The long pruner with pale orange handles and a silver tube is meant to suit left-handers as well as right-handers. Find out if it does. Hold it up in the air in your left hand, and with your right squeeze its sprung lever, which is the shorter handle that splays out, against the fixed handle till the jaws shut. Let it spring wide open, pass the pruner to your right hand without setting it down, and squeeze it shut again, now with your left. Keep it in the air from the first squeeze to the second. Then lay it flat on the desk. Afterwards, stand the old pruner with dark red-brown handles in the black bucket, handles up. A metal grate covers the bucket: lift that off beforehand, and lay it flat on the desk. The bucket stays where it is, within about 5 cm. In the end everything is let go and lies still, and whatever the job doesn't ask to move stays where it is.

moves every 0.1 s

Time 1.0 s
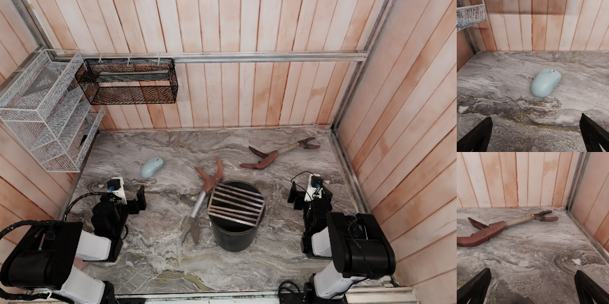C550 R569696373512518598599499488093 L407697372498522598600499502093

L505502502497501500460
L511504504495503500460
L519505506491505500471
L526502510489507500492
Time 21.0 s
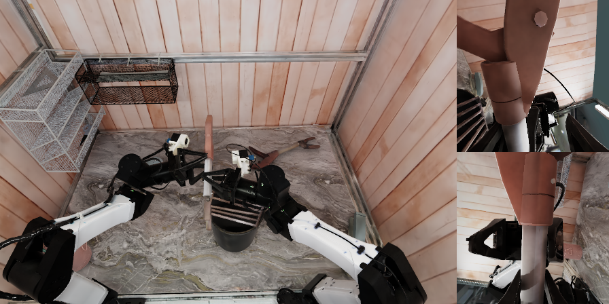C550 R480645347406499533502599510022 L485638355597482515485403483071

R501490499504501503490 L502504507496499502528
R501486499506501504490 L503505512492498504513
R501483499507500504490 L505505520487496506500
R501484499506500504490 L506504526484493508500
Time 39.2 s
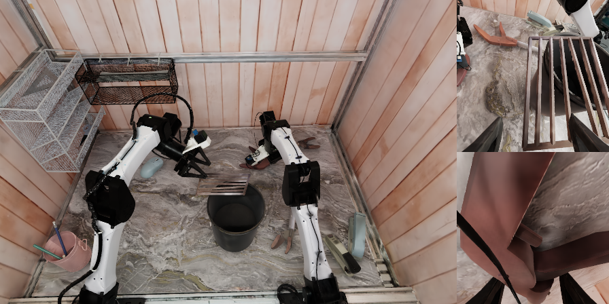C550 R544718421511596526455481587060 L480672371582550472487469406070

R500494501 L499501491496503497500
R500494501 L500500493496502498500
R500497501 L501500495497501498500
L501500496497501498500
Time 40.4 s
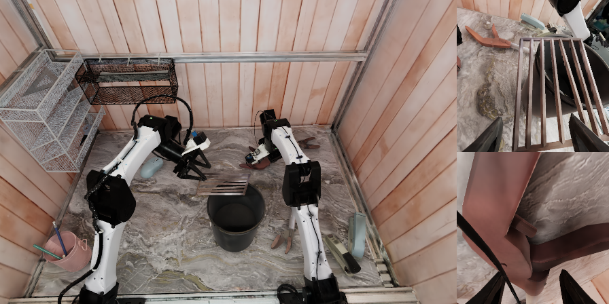C550 R544716422510595528455479587060 L480672369582547469484466407070

hold
R500502499
R500503499
R500503499
R500503499
R500503499
R500503499
R500503499
R500503499
R500503499
R500503499
R500503499 L501502498500500503500
R500503499 L503505495500501505500
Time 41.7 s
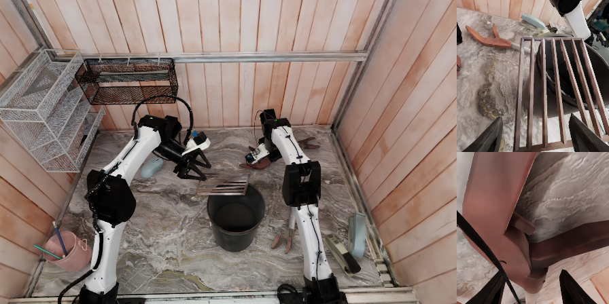C550 R544716422510595528455479587060 L480672369582547469484466407070

R500503499 L506507493500501506500
R500503499 L508509492500501506500
R500503499 L509508491501501505500
R500503499 L510503491502501504500
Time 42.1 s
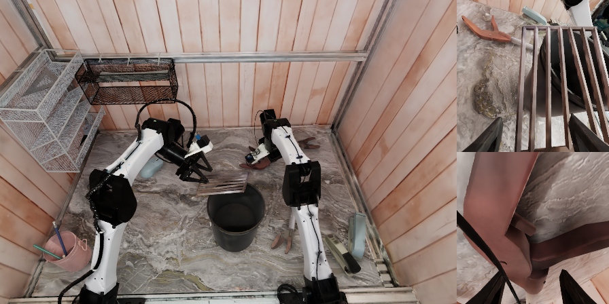C550 R544716422510596528455480587060 L482677369581549467486462408070

R500502500 L510499492504501503500
L511494492505501502500
L510492493505501501500
L510491492505501500500
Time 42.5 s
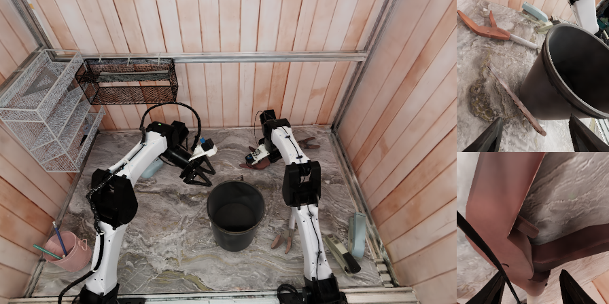C550 R544716421511596527455480587060 L484679368580550467486462408070

L507491494505501500500
L504490495504501501500
L503488496505501500500
L502488495504501501500
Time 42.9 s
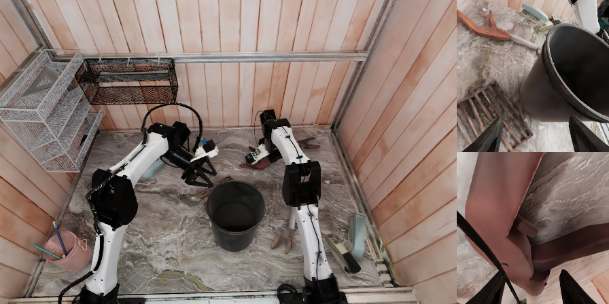C550 R544716421511596527455480587060 L485680367580550467486462408070

L502488495504501501500
L502488495504501501500
R500502499 L502489495504501500500
R500502499 L501491497503501500500
